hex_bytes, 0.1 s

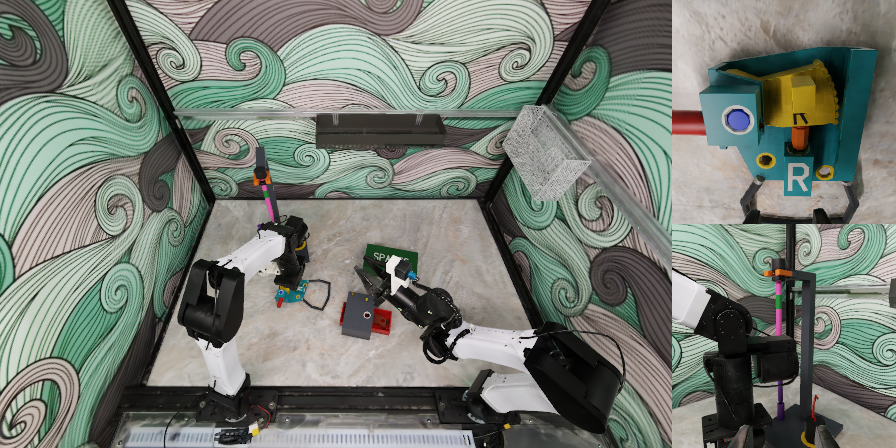R 63 605 379, -76 -25 60, 62 0 78, 33. L -129 809 438, 7 100 -1, 22 0 98, 28. Camera 879, 0 77 64, 100 0 0

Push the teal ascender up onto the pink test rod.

800800800800800800A3580C8008287FE7C27F6B36
